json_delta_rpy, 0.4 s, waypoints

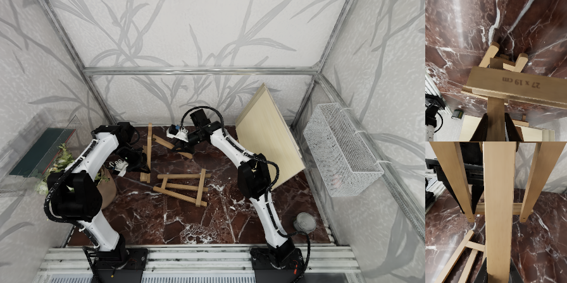R 398 121 215, -12 88 -47, 99 16 3, 18. L 316 231 168, -4 -39 -92, 97 21 -13, 18. Camera -119 -57 880, 64 0 -77, 0 -100 0

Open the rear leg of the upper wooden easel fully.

{"right": {"position": {"x": -0.6, "y": 0.2, "z": 1.3}, "rotation": {"roll": 0.3, "pitch": 0.5, "yaw": -0.1}, "grip": 0.06}, "left": {"position": {"x": -0.7, "y": 1.3, "z": -2.1}, "rotation": {"roll": 0.3, "pitch": 0.2, "yaw": 0.8}, "grip": 0.03}}
